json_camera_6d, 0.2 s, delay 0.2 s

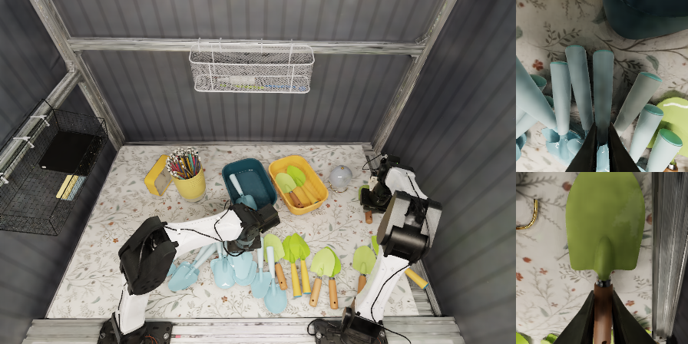R 404 139 979, 1 56 83, 97 20 -14, 23. L -53 243 893, -11 44 89, 98 -8 16, 16. Camera 893, 0 -62 -79
{"right": {"position": [0.404, 0.139, 0.979], "rotation": [0.248, -0.805, 0.539, 0.969, 0.203, -0.144], "gripper": 0.023}, "left": {"position": [-0.053, 0.243, 0.893], "rotation": [-0.141, -0.896, 0.422, 0.984, -0.077, 0.163], "gripper": 0.016}}

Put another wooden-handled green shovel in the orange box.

{"right": {"position": [0.407, 0.095, 0.937], "rotation": [0.248, -0.835, 0.491, 0.968, 0.198, -0.152], "gripper": 0.000}, "left": {"position": [-0.041, 0.228, 0.830], "rotation": [-0.144, -0.908, 0.394, 0.988, -0.109, 0.109], "gripper": 0.000}}
